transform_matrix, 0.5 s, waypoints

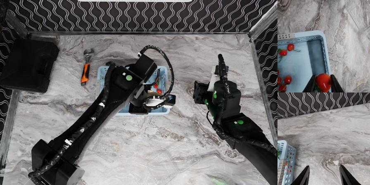R 425 -233 140, 79 0 -61, -9 -99 -12, 53. L 341 -18 129, -9 -36 -93, -99 14 4, 24. Camera 179 29 772, 32 -2 -95, -1 -100 2
right matrix: 0.607 -0.088 0.790 0.425 -0.148 -0.989 0.003 -0.233 0.781 -0.118 -0.613 0.140; gripper: 0.053
left matrix: -0.117 -0.989 -0.093 0.341 -0.922 0.143 -0.359 -0.018 0.368 0.044 -0.929 0.129; gripper: 0.024

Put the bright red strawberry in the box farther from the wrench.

right matrix: 0.872 -0.032 0.489 0.477 -0.089 -0.992 0.092 -0.036 0.482 -0.124 -0.867 0.123; gripper: 0.038
left matrix: -0.389 -0.906 -0.170 0.176 -0.831 0.424 -0.361 0.096 0.399 0.001 -0.917 0.129; gripper: 0.019
